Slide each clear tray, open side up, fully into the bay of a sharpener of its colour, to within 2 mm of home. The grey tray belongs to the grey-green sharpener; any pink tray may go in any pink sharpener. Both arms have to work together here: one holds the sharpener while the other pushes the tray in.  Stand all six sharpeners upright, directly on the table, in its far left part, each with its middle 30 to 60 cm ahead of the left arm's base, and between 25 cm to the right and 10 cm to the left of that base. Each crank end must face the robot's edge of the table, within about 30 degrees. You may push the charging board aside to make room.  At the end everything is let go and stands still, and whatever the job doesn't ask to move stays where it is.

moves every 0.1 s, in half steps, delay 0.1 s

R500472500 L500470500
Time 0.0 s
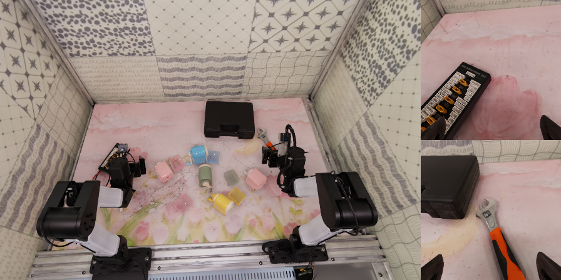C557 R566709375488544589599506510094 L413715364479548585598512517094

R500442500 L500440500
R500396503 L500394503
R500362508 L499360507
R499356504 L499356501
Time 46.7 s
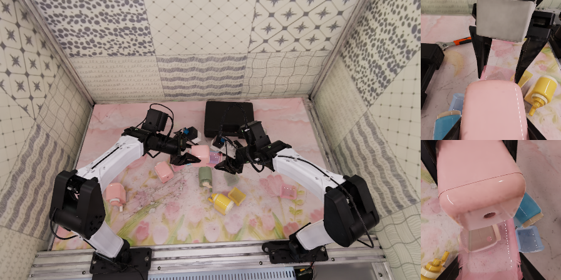C557 R505689347426565515522503597054 L490681350585553501503496400054

R484504496499464501490 L499504501
R480504498496458502490 L499504504
R479502496497462503490
R479502494499470504490
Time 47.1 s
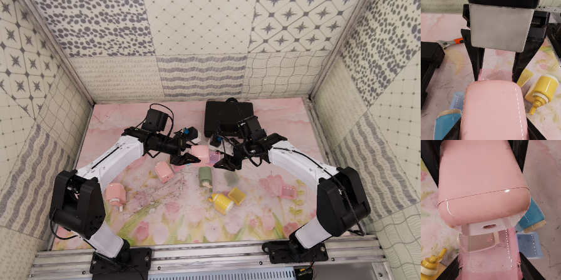C557 R503689349426567507511502599054 L490681350584554501503497400054

R480502492500478506490
R480500495499484504490
R477500498496486504490
R473500499496488504490
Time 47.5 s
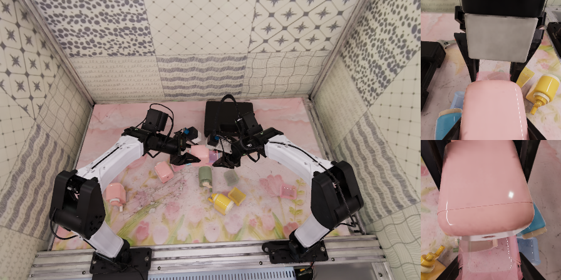C557 R502689350427569503504500600054 L490681351584554502504498400054

R474500498497490503490
R481502496499492504490 L500502494
R486502495499492504490 L500500494
R489502495497494506490 L500502494
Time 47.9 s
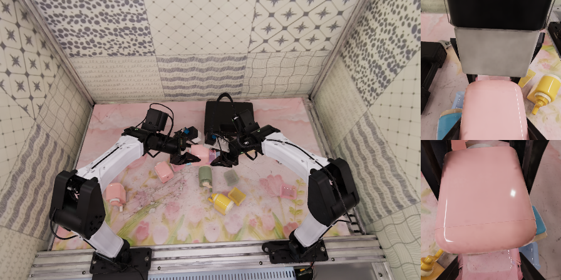C557 R500689350428569501502501600054 L490681351584554502504498400054

R489502495497494506490 L501502496
R489502495497494506490 L501500496
R489502495497494506490 L500500497
R490502496499494504490 L500500497
R493500499
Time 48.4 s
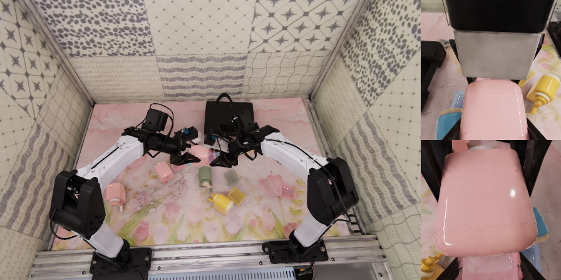C557 R499689350427568500501501600054 L490681350584554502504497400054

hold
hold
hold
hold
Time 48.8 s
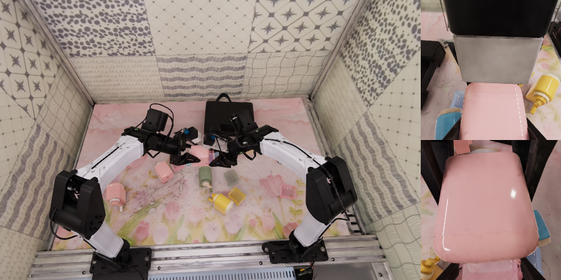C557 R498689350426568499500501600054 L490681350584554502504497400054

R499500499500500500514
R499500499500500500506
R503500500500500500514
R514506502500502497506
